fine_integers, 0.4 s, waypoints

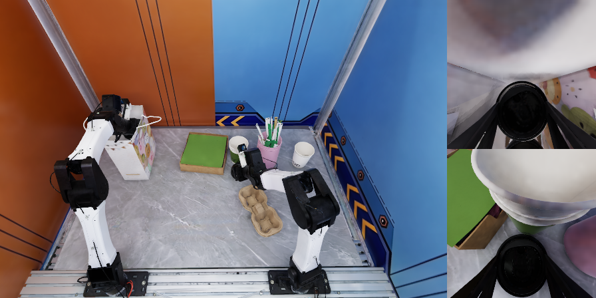R 444 -139 47, 67 26 -69, 36 -93 0, 68. L 568 350 178, 63 1 -78, 2 -100 0, 69. Camera -137 -47 858, 65 -1 -76, -1 -100 0
44392,-13871,4678,-27230,-5029,-11561,6764,56816,35014,17847,-29588,-258,-10391,6909

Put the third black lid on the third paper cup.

44224,-13883,5553,-27325,-5023,-11445,6222,56761,34761,19085,-29445,-269,-10809,6314
